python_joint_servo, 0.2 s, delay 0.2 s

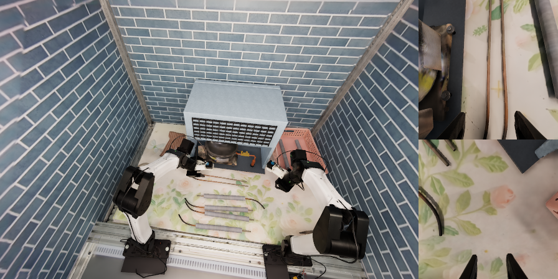R joints -6 85 61 -55 -9 -49, 287 -310 113, 18 13 -97, 69 -72 3, 31. L joints -21 105 71 -32 31 72, 354 79 98, 13 -59 -79, -97 9 -23, 52. Camera -92 29 906, 64 3 -77, 4 -100 0
right.servo_j([-0.105, 1.475, 1.062, -0.968, -0.155, -0.862])
right.gripper.move(0.031)
left.servo_j([-0.363, 1.836, 1.235, -0.561, 0.538, 1.263])
left.gripper.move(0.052)

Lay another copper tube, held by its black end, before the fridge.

right.servo_j([0.052, 1.399, 0.897, -0.867, -0.223, -0.883])
right.gripper.move(0.032)
